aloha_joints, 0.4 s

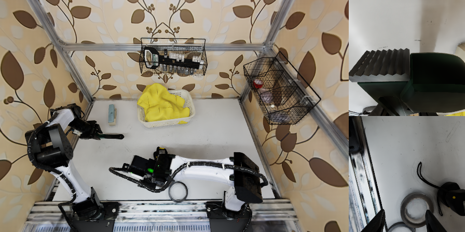R joints 76 95 74 -45 7 -3, 112 70 143, 22 37 -90, 96 -23 14, 53. L joints 19 111 85 -65 20 -63, 363 371 91, 13 -32 -94, 98 -10 17, 33. Camera -125 -55 859, 63 0 -77, -1 -100 0
[0.338, 1.938, 1.481, -1.133, 0.353, -1.095, 0.36, 1.330, 1.654, 1.292, -0.779, 0.131, -0.055, 0.58]

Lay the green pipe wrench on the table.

[0.442, 2.190, 1.611, -1.167, 0.264, -1.098, 0.00, 1.242, 1.623, 1.129, -0.898, -0.009, -0.057, 0.59]
